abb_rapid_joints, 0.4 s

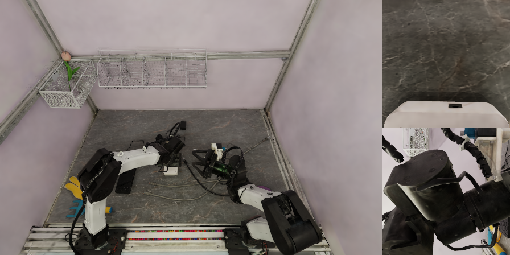R joints 19 75 17 57 -46 90, 267 -85 195, 43 90 -1, -1 0 -100, 91. L joints -44 114 76 -31 -16 -41, 350 36 32, 42 -4 -91, -1 -100 4, 69. Camera -121 -73 878, 64 0 -77, 0 -100 -1
T_ROB_R: MoveAbsJ [19.1,74.9,16.8,57.1,-45.8,90.2], vmax, fine, tool0;
T_ROB_R: g_MoveTo 91.2;
T_ROB_L: MoveAbsJ [-43.5,113.9,75.7,-31.0,-15.7,-40.5], vmax, fine, tool0;
T_ROB_L: g_MoveTo 69.1;

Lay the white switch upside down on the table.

T_ROB_R: g_MoveTo 91.9;
T_ROB_L: MoveAbsJ [-43.7,114.9,73.8,-30.9,-17.5,-41.0], vmax, fine, tool0;
T_ROB_L: g_MoveTo 92.2;
